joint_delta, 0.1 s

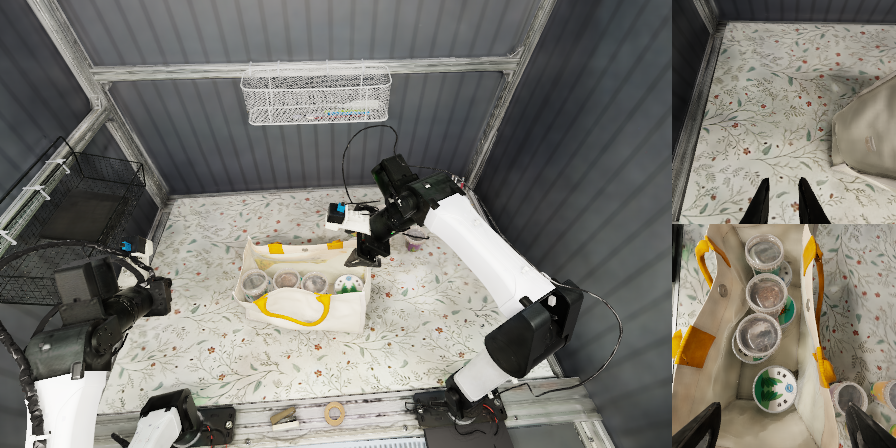R joints 24 91 95 -69 -31 -54, 285 -77 271, 12 62 -78, 99 -10 7, 81. L joints 9 42 56 -56 7 6, 225 322 262, 75 0 -66, 0 -100 0, 21. Camera -115 -22 825, 64 -4 -76, -7 -100 -1

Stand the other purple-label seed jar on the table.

R518501470529477522499 L500500500500500500501
